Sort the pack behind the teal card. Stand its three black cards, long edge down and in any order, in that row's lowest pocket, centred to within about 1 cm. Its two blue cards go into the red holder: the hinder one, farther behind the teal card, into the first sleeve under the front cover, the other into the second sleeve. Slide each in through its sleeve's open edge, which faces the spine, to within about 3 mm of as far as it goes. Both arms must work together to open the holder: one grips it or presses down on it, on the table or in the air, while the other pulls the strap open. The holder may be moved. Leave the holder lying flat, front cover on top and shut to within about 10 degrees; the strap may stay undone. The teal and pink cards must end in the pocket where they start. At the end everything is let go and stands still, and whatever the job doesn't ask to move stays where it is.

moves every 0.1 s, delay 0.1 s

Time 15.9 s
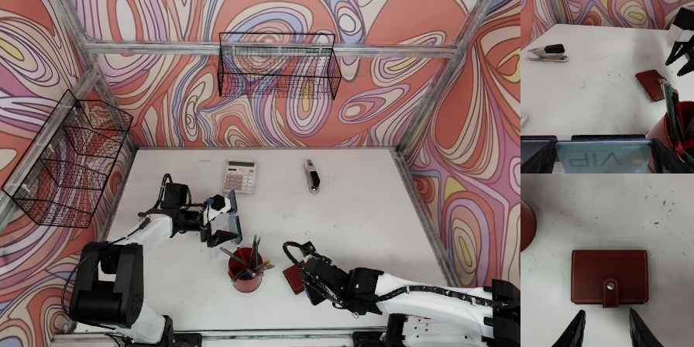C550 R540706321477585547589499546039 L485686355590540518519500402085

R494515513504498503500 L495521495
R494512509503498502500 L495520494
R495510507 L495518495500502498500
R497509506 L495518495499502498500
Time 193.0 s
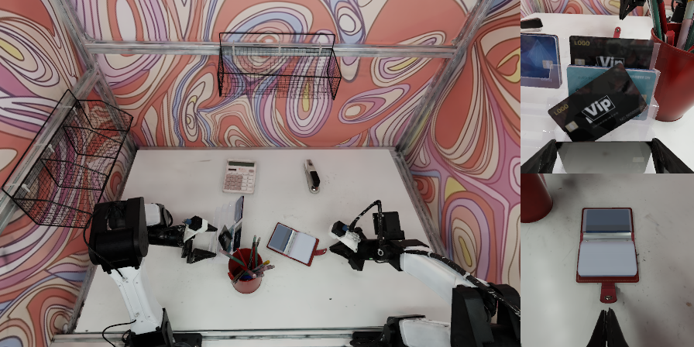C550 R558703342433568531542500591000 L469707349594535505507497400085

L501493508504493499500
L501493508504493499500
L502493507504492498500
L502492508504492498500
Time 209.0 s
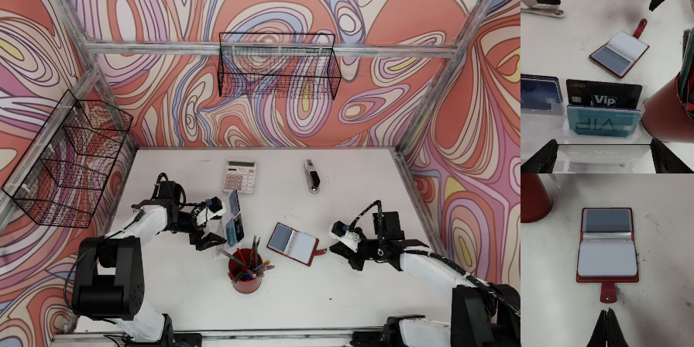C550 R558703342433568531542500591000 L475694353578560515524493403085

L494501502506501500500
L494502503505501500500
L495502503504500500500
L496501502503500500500
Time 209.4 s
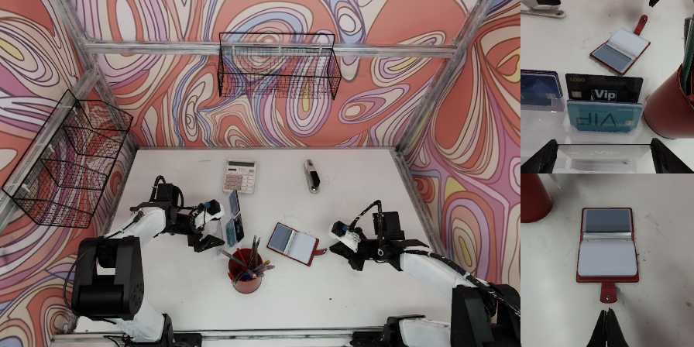C550 R558703342433568531542500591000 L474695353579560517523496403085

L498501502
L498500502
L498500502
L498500502
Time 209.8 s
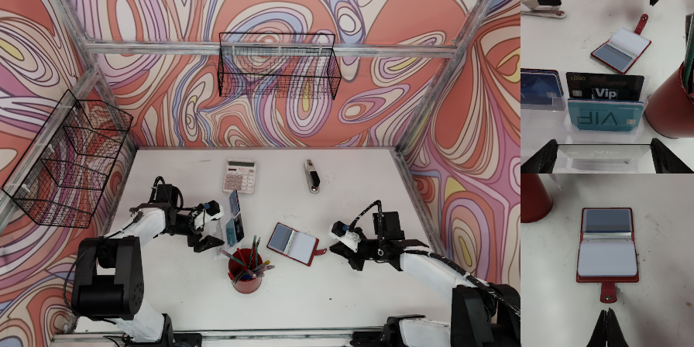C550 R558703342433568531542500591000 L474695353579559517523497403085

L498500501
hold
hold
hold
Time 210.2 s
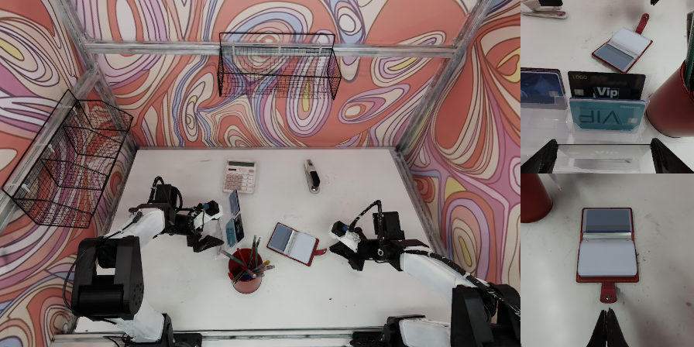C550 R558703342433568531542500591000 L473696353579559518523498403085

hold
L499502500500501500500
L498505500500502500500
L498506500
L498508500500503500500
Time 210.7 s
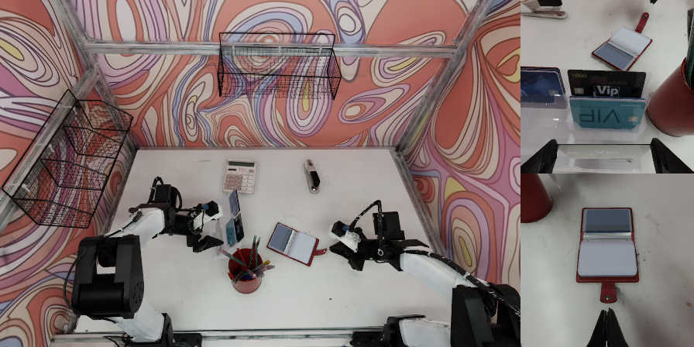C550 R558703342433568531542500591000 L473696353579559517523499403085

L498507500500503500500
L499506500500503500500
L499505500
L499505500
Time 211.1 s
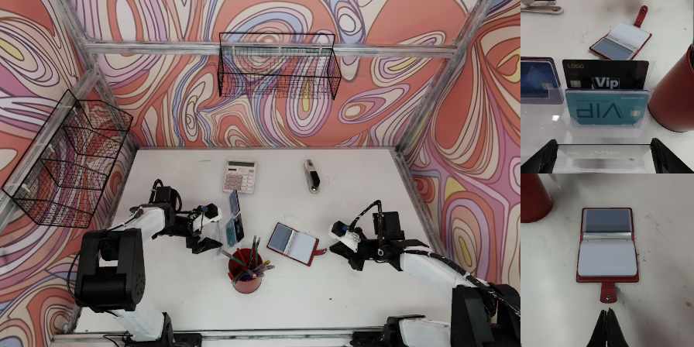C550 R558703342433568531542500591000 L472699353579559516520499402085

L498503500
L498505500
L498507499
L499506499
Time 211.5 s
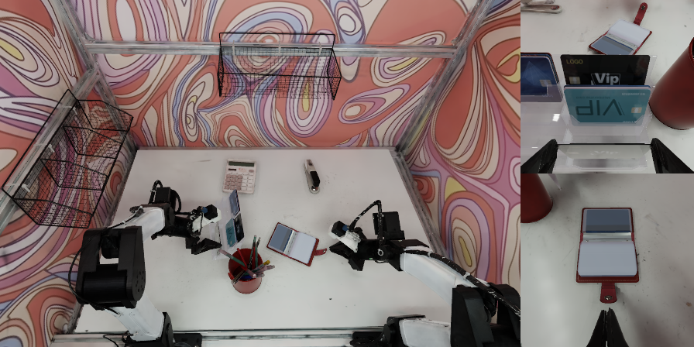C550 R558703342433568531542500591000 L472701353579559515519499402085

L499508499
L499508500
L499507499
L498507499
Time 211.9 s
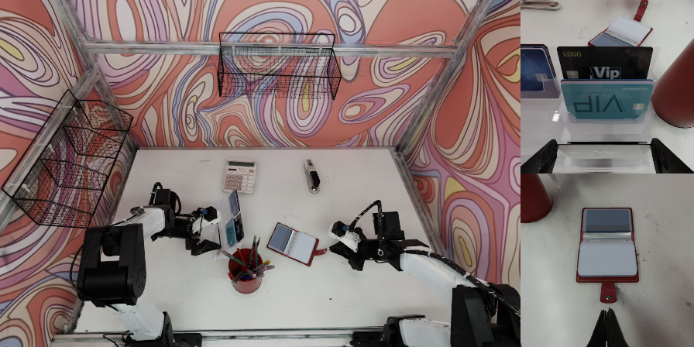C550 R558703342433568531542500591000 L471702353579559515519499402085

L498507499
L499507499
L499508499499501499500
L499508499
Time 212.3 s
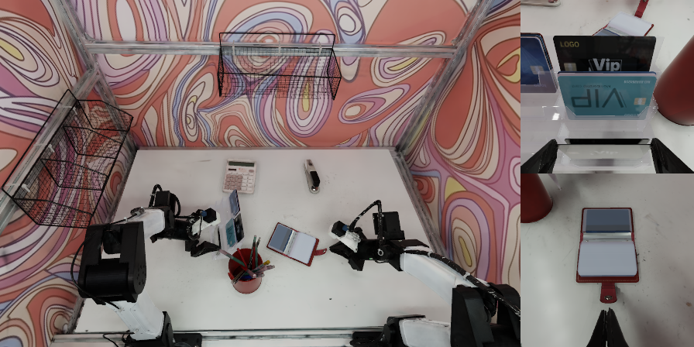C550 R558703342433568531542500591000 L471705353579559515519499402085

L499506499
L500503500
hold
hold
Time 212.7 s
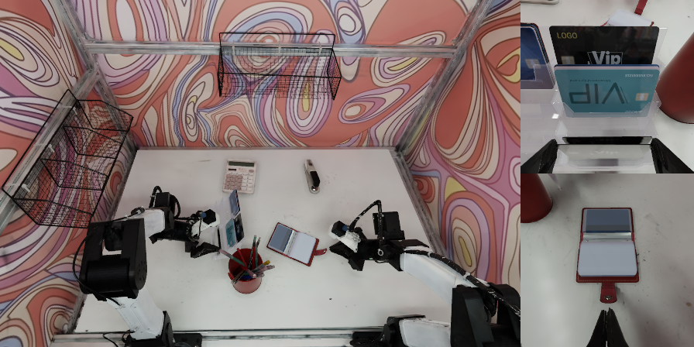C550 R558703342433568531542500591000 L470706353580559515519499402085

hold
hold
hold
hold
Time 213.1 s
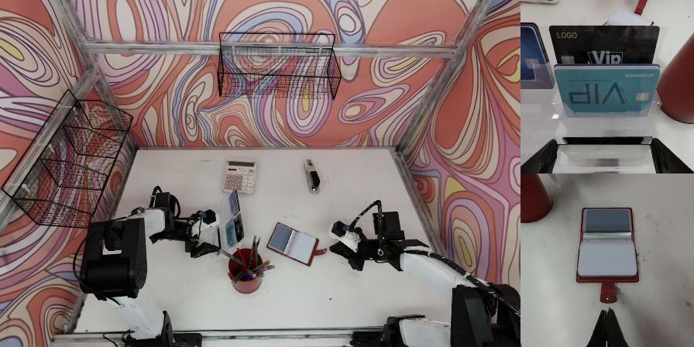C550 R558703342433568531542500591000 L470707353580559514519499402085

hold
hold
L500500499500500500514
L500500499500500500510
L500500499500500500506
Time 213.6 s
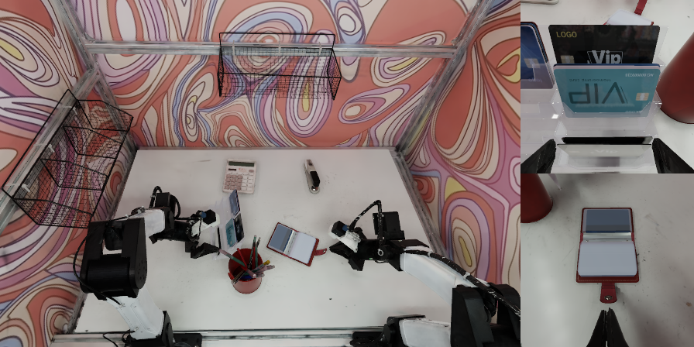C550 R558703342433568531542500591000 L470707353580558514519499402090

hold
hold
hold
L498488499
L496476499
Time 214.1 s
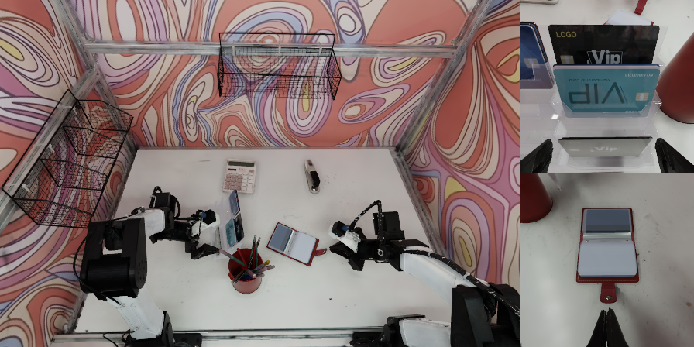C550 R558703342433568531542500591000 L470707353580558514519499402093

L506465502502500497500
L518456507505500495500
L530454508505501492500
L537456508504501491500
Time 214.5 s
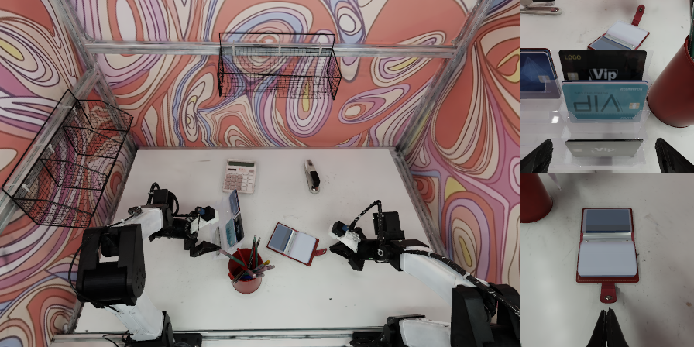C550 R558703342433568531542500591000 L472700352581556514518499402093

L531467510503499493500
L521476512503498495500
L514483512503497497500
L511488511503498498500
